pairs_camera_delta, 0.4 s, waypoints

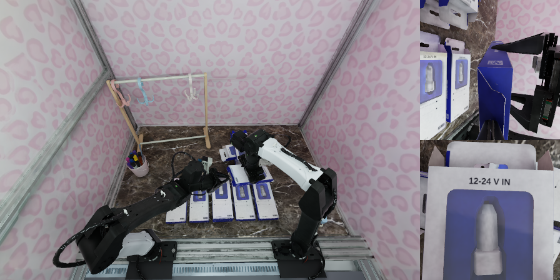R 182 150 792, 11 60 79, 29 74 -60, 89. L 71 163 748, 87 -4 49, 35 -65 -67, 0. Camera 876, 0 -64 -77

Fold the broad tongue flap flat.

R: position x=-11 y=+7 z=-6 rotation rx=+0.0 ry=-1.5 rz=-1.7 grip=-2 | L: position x=+5 y=+6 z=-4 rotation rx=-1.9 ry=+0.3 rz=+0.2
